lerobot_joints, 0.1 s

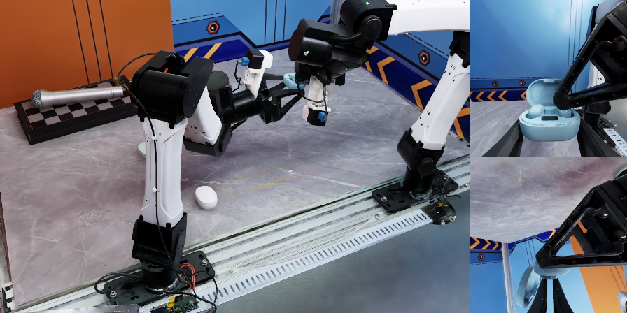R joints 75 76 78 -75 49 -93, 184 -90 262, 78 0 -63, 21 94 26, 6. L joints -45 103 38 81 48 -12, 203 -79 226, -7 -98 18, -100 7 0, 57. Camera -623 446 790, 71 -34 -61, -42 -91 0
{"right_j1.pos": 75.2, "right_j2.pos": 76.2, "right_j3.pos": 77.6, "right_j4.pos": -74.9, "right_j5.pos": 49.0, "right_j6.pos": -92.8, "right_grip.pos": 7, "left_j1.pos": -45.4, "left_j2.pos": 102.9, "left_j3.pos": 37.7, "left_j4.pos": 80.9, "left_j5.pos": 47.5, "left_j6.pos": -12.2, "left_grip.pos": 62}

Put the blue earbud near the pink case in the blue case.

{"right_j1.pos": 73.5, "right_j2.pos": 75.2, "right_j3.pos": 76.6, "right_j4.pos": -74.0, "right_j5.pos": 46.8, "right_j6.pos": -95.1, "right_grip.pos": 5, "left_j1.pos": -45.5, "left_j2.pos": 102.9, "left_j3.pos": 37.6, "left_j4.pos": 81.6, "left_j5.pos": 47.5, "left_j6.pos": -12.1, "left_grip.pos": 51}
